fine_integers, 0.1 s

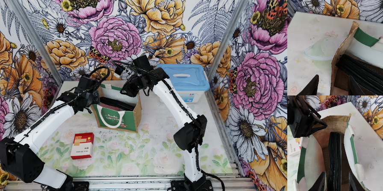R 390 28 301, 28 69 -66, 92 -39 -2, 37. L 402 209 236, 71 12 -69, 16 -99 -2, 46. Camera -139 -67 879, 65 -1 -76, -1 -100 0
39034,2847,30140,-20941,-13722,-9324,3655,40245,20893,23552,-28148,-2114,-11970,4643

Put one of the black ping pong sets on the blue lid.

39039,2824,30168,-20942,-13721,-9325,3587,40314,21046,23649,-28156,-2141,-12072,4579
